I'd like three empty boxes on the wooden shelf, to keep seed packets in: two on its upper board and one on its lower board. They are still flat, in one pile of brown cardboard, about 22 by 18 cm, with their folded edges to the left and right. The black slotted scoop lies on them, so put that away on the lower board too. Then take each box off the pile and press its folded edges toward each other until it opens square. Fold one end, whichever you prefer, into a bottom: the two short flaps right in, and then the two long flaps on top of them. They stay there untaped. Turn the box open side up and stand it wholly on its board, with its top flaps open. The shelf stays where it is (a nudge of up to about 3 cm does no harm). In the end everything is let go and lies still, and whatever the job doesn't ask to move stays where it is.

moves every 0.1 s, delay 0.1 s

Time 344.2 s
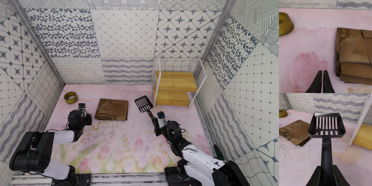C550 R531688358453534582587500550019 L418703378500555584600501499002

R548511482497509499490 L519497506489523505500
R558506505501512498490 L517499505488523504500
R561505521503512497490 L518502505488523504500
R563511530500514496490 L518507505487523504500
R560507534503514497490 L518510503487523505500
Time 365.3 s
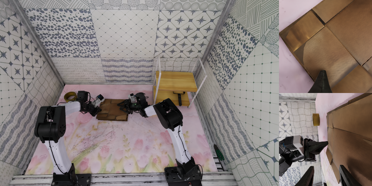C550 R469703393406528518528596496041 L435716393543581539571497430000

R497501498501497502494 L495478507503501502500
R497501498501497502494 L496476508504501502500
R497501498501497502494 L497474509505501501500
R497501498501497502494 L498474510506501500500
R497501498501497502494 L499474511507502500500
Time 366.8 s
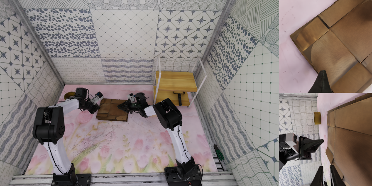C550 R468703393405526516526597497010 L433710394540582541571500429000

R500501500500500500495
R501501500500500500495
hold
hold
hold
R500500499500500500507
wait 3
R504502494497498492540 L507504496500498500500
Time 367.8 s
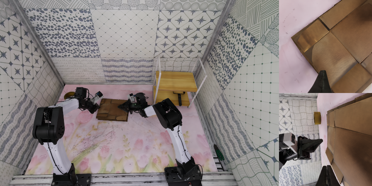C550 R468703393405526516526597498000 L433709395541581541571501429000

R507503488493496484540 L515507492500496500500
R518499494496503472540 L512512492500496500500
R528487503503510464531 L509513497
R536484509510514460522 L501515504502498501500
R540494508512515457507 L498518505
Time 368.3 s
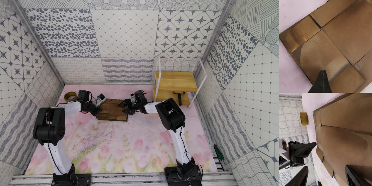C550 R472705392414548518547588493066 L437713392541581541572499430000

R539509505511514459500 L498520501
R536515504510513461500 L498522496
R524512502508509470500 L498522495497498502500
R512503502507505479500 L498519496496498502500
R503498503506503487500 L498516498497499502500
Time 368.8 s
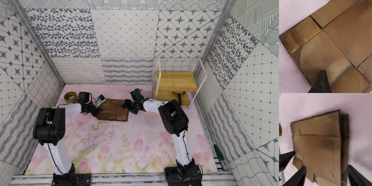C550 R481709393443575533578562494069 L437714392541579545572501431000

R500498502504503492500 L498516498497499502500
R499500502502502494500 L498516498497499502500
R497502501501502496500 L498516497496499502500
R498501501500501496500 L498515497496499502500
R500502500500501497500 L498511497497499501500
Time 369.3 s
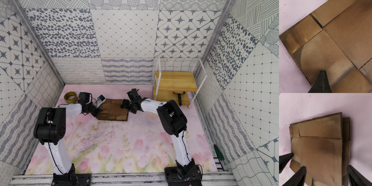C550 R480709394448577537582557496069 L437715393541580545572502431000

R501501500500502497500 L498509497497499501500
R502500500500502497500 L498509497497499501500
R502500500500502497500 L499509496497499501500
R502500500500502497500 L499508496
L499508496
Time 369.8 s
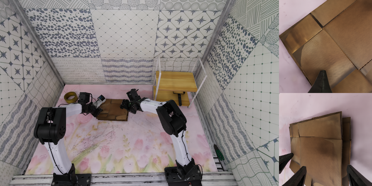C550 R479709394449577538583556496069 L437716393541580545573501431000

L498508496
L498508496
L498508496
L499508496
L499508496
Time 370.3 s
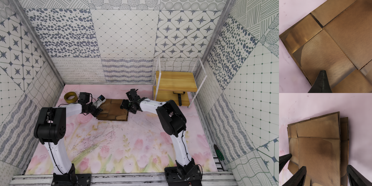C550 R480709394451579538584554495069 L437716393541580545573501432000

L499508496
L499508496
R498500500 L499508496
R496500499499501501500 L499508496
R494500499 L499508496
R494501499 L499508496
R494502500 L499508496
R495502500 L499508496
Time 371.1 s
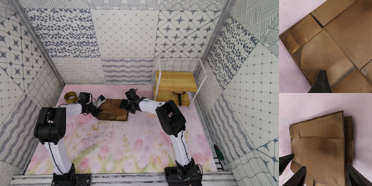C550 R478709394450578538583555494069 L437716393541580545573501432000

R496502500 L499508496
R496502499 L498508496
R495502499 L498508496
R493501500500499500500 L499508496
R494501499 L499508496
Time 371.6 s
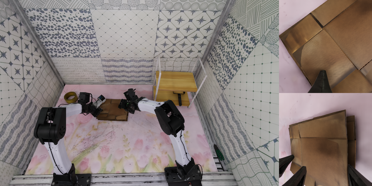C550 R477709394452579538584554493069 L437716393541580545573501432000

R495500499 L499508496
R495499499 L499508496
R495499499 L499508496
R495499499 L498508496
R495499499 L498508496
R496499499 L499507496
R496499499 L499508496
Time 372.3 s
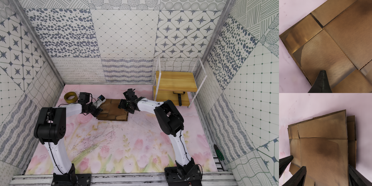C550 R477710395453579538584554493069 L437716393541580545573501432000

R496499500 L499508496
R497499500 L499508496
R497499500 L499508496
R497499499 L499508496
R497499500 L499507496
R497499500 L499507496
R497499500 L499507496
R497499500 L498507496
R496498500 L499504498
R494497500 L499501500
R492495499500498504500 L499496500
R490493498499497507500 L499491500
R489491497498497510500 L499488498
R490490497497496513500 L500485498
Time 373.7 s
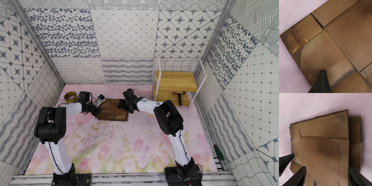C550 R474709395449577538583556495069 L436716394538581544574502433000

R492491496495496515500 L499486498
R496492495494496517500 L498487498
R499492496493496517500 L499491497
R500490496493495518500 L500494498501503498500
R499485497494495518500 L502502498501503498500
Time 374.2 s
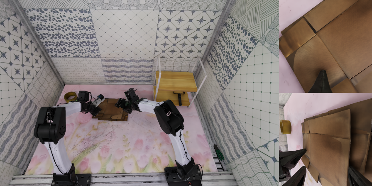C550 R469706394433567532571571499069 L434715393537583543575501434000

R500484497494495518500 L504510497501503498500
R501484496494494519495 L504510498501504498500
R501484495495493520495 L503509499501503498500
R501487494496491522494 L502509498499503499500
R499487493496490524494 L502509497498503499500
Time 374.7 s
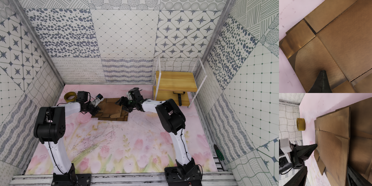C550 R469702394419553525554584499065 L433716395538581545575502434000

R497490493497490525494 L502509496498503500500
R496491494498491525494 L502509495498503500500
R496498493498493520494 L502509494498503500500
R498504493497496515494 L502509494497503500500
R500503495497498509494 L502505494497503500500
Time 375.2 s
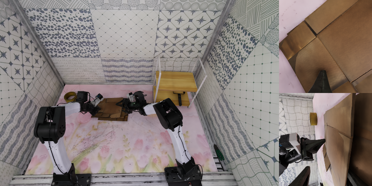C550 R467704393406531516531595499055 L433716396539580546575502434000

R501502497498500505494 L503500494497502500500
R503498499498500502494 L502495494496502500500
R504497499498501500494 L503491495497502500500
R505499499497501499494 L503488496497502500500
R506499501497502499494 L503486496
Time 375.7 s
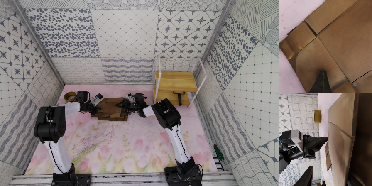C550 R466704392404525514525597500044 L433715396539580545574502433000

R507499502497502499494 L503483497
R508499503497503499494 L504481498
R508498504497503499494 L504479499
R509498504497503499494 L504478500
R509499504498503498494 L504478501503502499500
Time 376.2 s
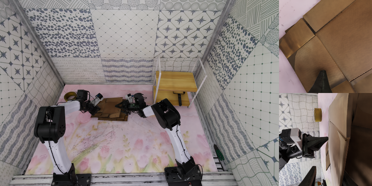C550 R465704391404524512525597500034 L432715394538583541574499433000

R508498504498503498494 L504479502504502499500
R508499504498503498494 L504479503504502499500
R509499504498503498494 L504479503504502499500
R508498504498503499494 L504479503504502499500
R506496503499502499494 L504479503504502499500
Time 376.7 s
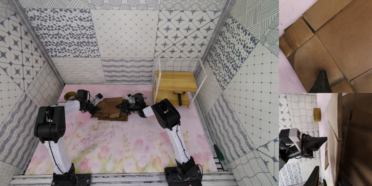C550 R465705391404525512525597499023 L432715394538583540574498433000

R504494504500502500494 L504479504505502499500
R503493504501502500494 L503481507506501499500
R502496503501502500494 L502486507505501499500
R501499501500501500494 L501493505503500499500
R500502500499501500495 L501498503
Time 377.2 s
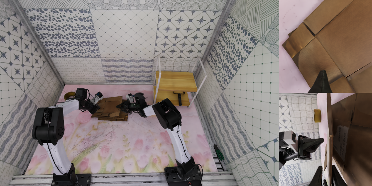C550 R466703391404526514526597498013 L433710394539582542573500432000

R500502500500500500495 L500500502
R500502500500500500495 L500500502
R500501500500500500495
hold
hold
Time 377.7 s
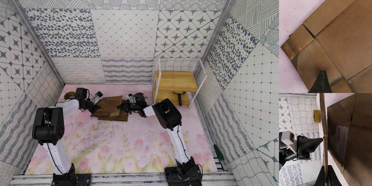C550 R467703391404526514526597497003 L433709395539581543573500432000

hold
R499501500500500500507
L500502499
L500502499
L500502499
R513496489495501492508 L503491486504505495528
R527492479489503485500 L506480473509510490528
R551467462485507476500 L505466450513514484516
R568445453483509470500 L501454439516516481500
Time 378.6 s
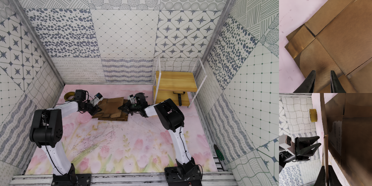C550 R471701388407534514533594491003 L435707389546578543570498429028

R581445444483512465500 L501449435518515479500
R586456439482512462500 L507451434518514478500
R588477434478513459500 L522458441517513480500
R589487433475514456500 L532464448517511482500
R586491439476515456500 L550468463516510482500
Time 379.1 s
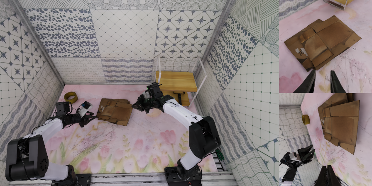C550 R498672371427564523559576473001 L435689364567554551560499420028

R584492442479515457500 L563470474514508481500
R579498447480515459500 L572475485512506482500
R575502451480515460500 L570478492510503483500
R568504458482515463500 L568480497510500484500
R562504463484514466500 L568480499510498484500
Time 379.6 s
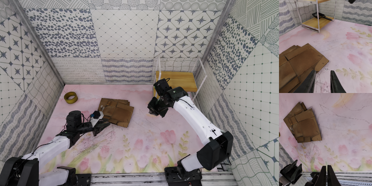C550 R523665356466592519577539450001 L464681350585530543545502411028

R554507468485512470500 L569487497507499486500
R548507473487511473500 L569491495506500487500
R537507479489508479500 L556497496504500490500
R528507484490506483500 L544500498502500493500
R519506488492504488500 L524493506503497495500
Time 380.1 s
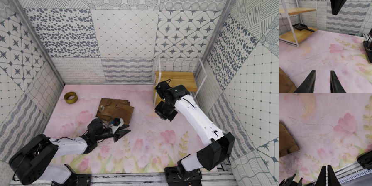C550 R538666348494599512577512437001 L494682340593519531532499405028

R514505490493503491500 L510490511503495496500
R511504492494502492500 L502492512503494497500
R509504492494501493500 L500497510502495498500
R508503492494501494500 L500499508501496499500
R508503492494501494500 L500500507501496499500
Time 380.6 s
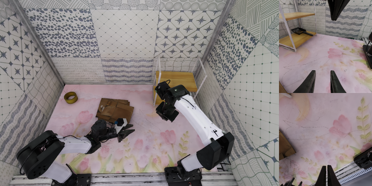C550 R540667347499599510576507435001 L498680341593515533533500406028

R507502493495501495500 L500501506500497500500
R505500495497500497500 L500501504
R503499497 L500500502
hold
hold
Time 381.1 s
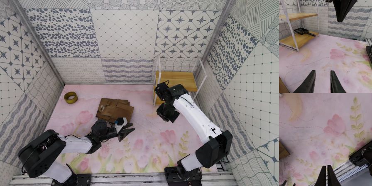C550 R542668345504600505575500434001 L498680342592514536536500407028

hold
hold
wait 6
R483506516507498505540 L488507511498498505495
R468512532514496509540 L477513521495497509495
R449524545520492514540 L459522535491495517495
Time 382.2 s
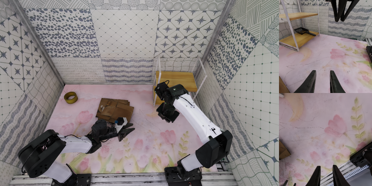C550 R541668347502600508576504435030 L497681344592516537537500407025

R435534551523489516529 L446528542489494522495
R428540553524487518520 L439532542487496525495
R424539554525487519506 L437539538484497527495
R423537555526486520500 L436547535481498529495
R422534554526485520500 L436554532478498530495
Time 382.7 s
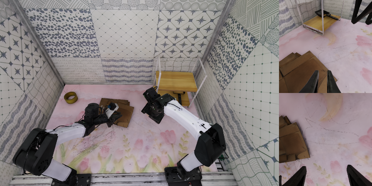C550 R520682362485594530582529450069 L475686368578541548551502414016

R425534551525485519500 L435557529476498530495
R428534547524485519500 L433554528476497530495
R442531536518488515500 L442546520479498526495
R454526526514490512500 L451539511482498522495
R468521516509494508500 L469536495486500514500
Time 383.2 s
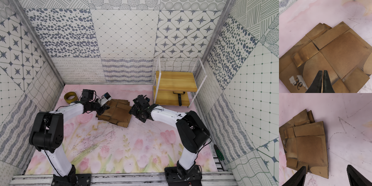C550 R498701376466582545582550471069 L452701389555572542558504419002

R478522508505496506500 L483534487489502509500
R484521502502497503500 L491532485492502505500
R488521499501497502500 L494529487494502503500
R488516498 L495527488495501501500
R489513499 L495527490496501501500
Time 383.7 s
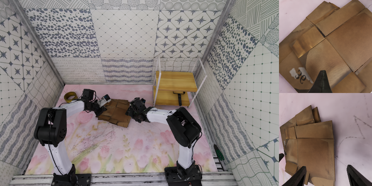C550 R492707379462579548581554476069 L447709389548580537558503418000

R488511499 L495523489496501501500
R487509500 L495520488497501500500
R489507500 L495515488497500500500
R491503502 L495512489497500500500
R492499504 L495509491497500500500
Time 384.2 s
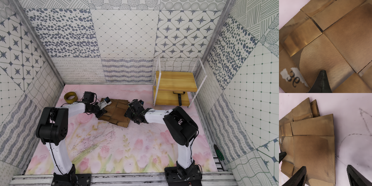C550 R490711378461580546582553477069 L447714388548580536557503418000

R493499504 L495509491497500500500
R492499504 L495509490496500500500
R494500503 L495510489496500500500
R495500502 L496508490496501500500
R498499501 L498506492497501500500
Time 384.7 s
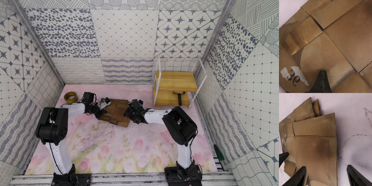C550 R489711379460579547581555478069 L446715388548580536558503418000

L498506492496501501500
L499506492496500501500
L499505493496500501500
L499505494497500500500
L499505494
L499504494
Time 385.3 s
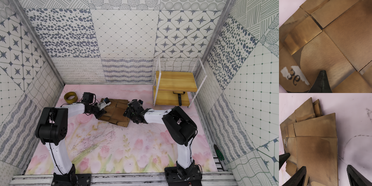C550 R488710379459578548580555478069 L446715388548580536557503418000

L500504495
L500504495
L500504495
L500504495
L500504495
L499504495
L500504496
L500503496
L500503496
L500503496
L500503496
L500503496
L500503496
L500503496
L500503496
L500503496
L500503496
R498500501 L500505496
R497500501499501500500 L499507496
R495500502 L499507496
R494502502 L500507496
R495505501 L500507496
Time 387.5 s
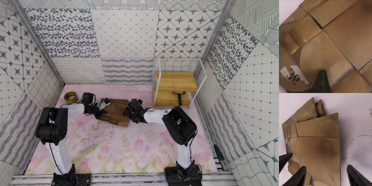C550 R487709380459578548580556478069 L445715388549580536557502418000

R496506501 L500507496
R496506501 L499507497
R496504502 L499507497
R496504502 L499506497
R496505503 L499507497
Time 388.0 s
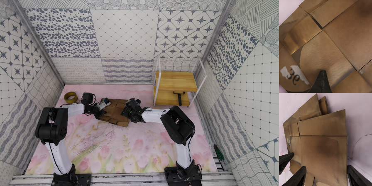C550 R484709380459578547580556478069 L445715388549579536557502418000

R495505503 L499506497
R494503503 L499506497
R493502503 L500507496
R491501504 L500507496
R489500504 L499507497
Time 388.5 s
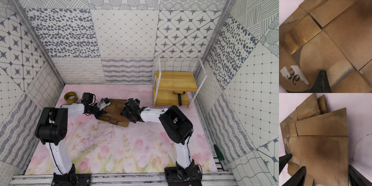C550 R483711380461580546581553477069 L445715387549579536557502418000

R487499505 L499506497
R481490504502497511500 L500506498
R475481504502494520500 L500507499
R475475504503492527500 L499506500
R474469503503491533500 L498506500
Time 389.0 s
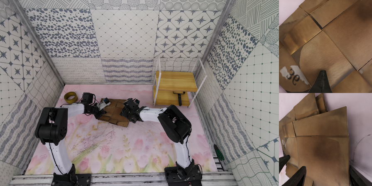C550 R483712380460580545581554476070 L445715387549579536557502418000

R474462502505490535500 L497506501
R476455502506489536500 L497506502
R479453502508489536495 L497506503
R483454501509488536495 L498506504
R485455501511488536492 L497506506
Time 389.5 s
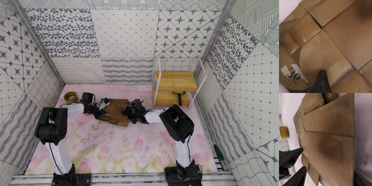C550 R480711379435566539563575479067 L445715387549580535557501418000

R485455501512488536492 L497506506
R486461503512489534492 L497507506
R487468504513490532492 L498507506
R488481501510492526492 L500507506
R490488498508494520492 L501507506
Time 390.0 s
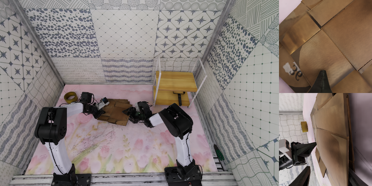C550 R480709380417542536539591484054 L443715387549580535558500419000

R489483498508495516492 L502499506
R490481498508496512492 L502492507
R492478498507496509492 L500483507
R493476498508497508492 L499477507
R494477498507497507492 L499472509504501500500
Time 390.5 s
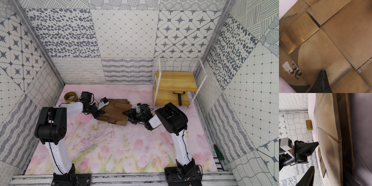C550 R479710380412534535531594485039 L442715386547582532558498419000

R494477498507497507492 L499469512506501500500
R494478498507497506492 L499466515508501500500
R495478498507497506492 L500463519511501499500
R495478498506497506492 L500461523513501499500
R495478499506497506492 L500458527515501498500
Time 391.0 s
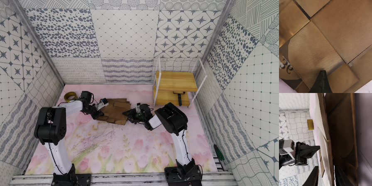C550 R478709380412532534529595486025 L442714382546586523558491419000

R496478499506498506492 L499456531516501498500
R496478499506498505492 L500454533518501498500
R496479499506498505492 L500454536520501498500
R497480500506498505493 L501455538521501498500
R497480500506498505495 L502456539522501498500
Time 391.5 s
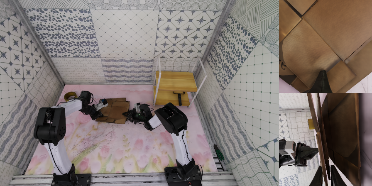C550 R478708380411531534529595487011 L441713379546587519558487419000

R497481499505498505495 L502459539521501498500
R498485499504499503495 L502462537520501498500
R499489499503499502495 L503463537520501498500
R500494499502500502495 L502467533519500498500
R500499498500500501495 L502473529516500498500
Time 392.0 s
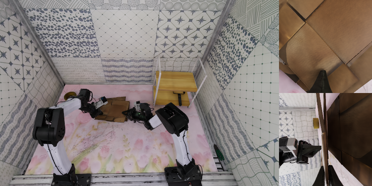C550 R477703380410526534525596492006 L441709382546586523557491419000

R501503498499500500495 L502480523513500498500
R501504500499500499506 L502487517509500498500
R501503500 L502493510506500498500
R501503501 L502496505503500498500
R501503501 L501498502
